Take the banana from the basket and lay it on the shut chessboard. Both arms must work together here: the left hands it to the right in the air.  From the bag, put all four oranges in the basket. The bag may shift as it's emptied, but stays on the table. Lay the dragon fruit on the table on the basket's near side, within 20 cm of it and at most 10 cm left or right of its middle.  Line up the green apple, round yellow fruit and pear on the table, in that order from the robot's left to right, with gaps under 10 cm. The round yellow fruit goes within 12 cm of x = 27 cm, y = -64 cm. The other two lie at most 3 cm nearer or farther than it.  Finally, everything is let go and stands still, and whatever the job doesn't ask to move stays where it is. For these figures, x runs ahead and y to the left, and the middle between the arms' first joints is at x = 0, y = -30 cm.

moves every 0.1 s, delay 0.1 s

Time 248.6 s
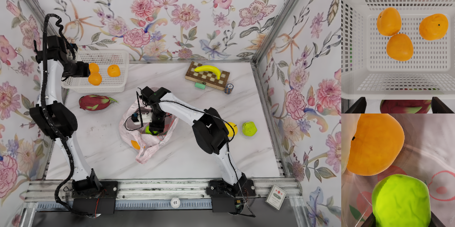C563 R477717346479596482502519598050 L388690408499590544600501501076

R500466514510498498500 L520493491501501501492
R496465518512498499500 L520498488499501500492
R498462514512498499500 L520496488499500500492
R505464507508499498500 L519494489500500501492
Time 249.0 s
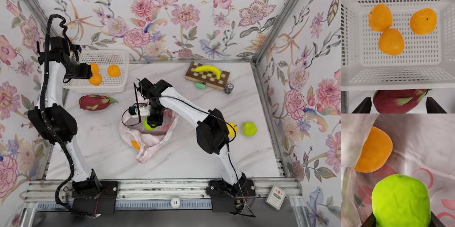C563 R475705352478597494501507600050 L394688404501590544600500498064

R508462503507499497500 L519496487499499501492
R507470499505499498500 L514497491499499501492
R505468497505499501500 L513497491500499501492
R504466495506499503500 L513498489499499501492
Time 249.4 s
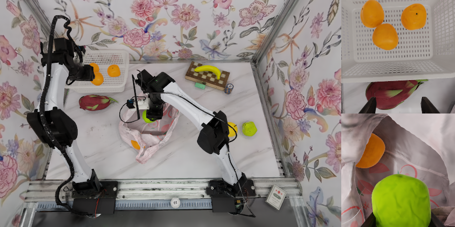C563 R476696355478598500501500600050 L399686401501590544600500497052

R501453495509499506500 L517499485498499501492
R500455496509499507500 L514497491499499501492
R499451496510499509500 L515497490499499501492
R500451496509499510500 L514498488498499501492
